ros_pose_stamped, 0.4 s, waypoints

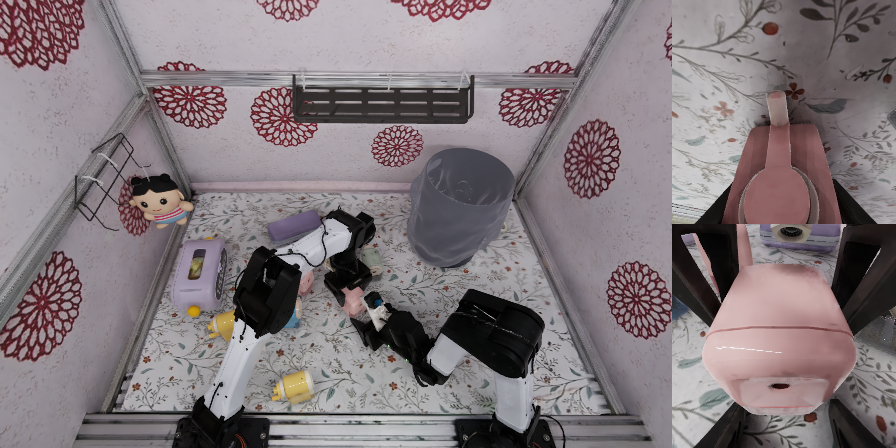R 283 -12 14, 69 59 -43, 65 -76 0, 61. L 318 23 52, -21 -12 -97, 58 -82 -2, 57. Camera -131 59 879, 65 0 -76, 0 -100 0
right_pose: {position: {x: 0.2827, y: -0.0119, z: 0.0136}, orientation: {x: -0.792, y: -0.293, z: -0.504, w: 0.184}}
right_gripper: {position: 0.0611}
left_pose: {position: {x: 0.3176, y: 0.0227, z: 0.0519}, orientation: {x: 0.946, y: 0.301, z: -0.120, w: 0.028}}
left_gripper: {position: 0.0569}

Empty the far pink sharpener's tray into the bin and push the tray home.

right_pose: {position: {x: 0.2855, y: -0.0071, z: 0.0181}, orientation: {x: -0.788, y: -0.287, z: -0.512, w: 0.183}}
right_gripper: {position: 0.0608}
left_pose: {position: {x: 0.3179, y: 0.0224, z: 0.0419}, orientation: {x: 0.946, y: 0.301, z: -0.118, w: 0.033}}
left_gripper: {position: 0.0464}
